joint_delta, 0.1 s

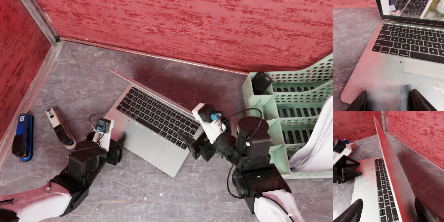R joints 22 113 76 8 -36 -15, 465 -16 157, 44 80 -41, 87 -50 -4, 80. L joints -14 108 35 42 -8 -5, 425 219 23, 85 -7 -53, -9 -100 0, 66. Camera 242 -4 761, 38 10 -92, 23 -97 -1

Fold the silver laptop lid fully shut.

R541443447483520482500 L499519494472501498501
